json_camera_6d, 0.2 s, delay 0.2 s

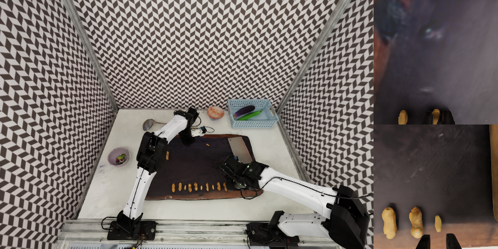R 217 280 787, -1 43 90, 100 -2 2, 18. L 7 111 969, 9 60 80, 39 72 -58, 9. Camera 865, 1 -63 -77
{"right": {"position": [0.217, 0.280, 0.787], "rotation": [-0.025, -0.905, 0.425, 1.000, -0.019, 0.018], "gripper": 0.018}, "left": {"position": [0.007, 0.111, 0.969], "rotation": [0.916, -0.366, 0.166, 0.391, 0.715, -0.580], "gripper": 0.009}}

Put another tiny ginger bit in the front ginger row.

{"right": {"position": [0.217, 0.280, 0.787], "rotation": [-0.025, -0.904, 0.427, 1.000, -0.020, 0.017], "gripper": 0.016}, "left": {"position": [0.006, 0.099, 0.954], "rotation": [0.916, -0.361, 0.173, 0.391, 0.713, -0.583], "gripper": 0.000}}
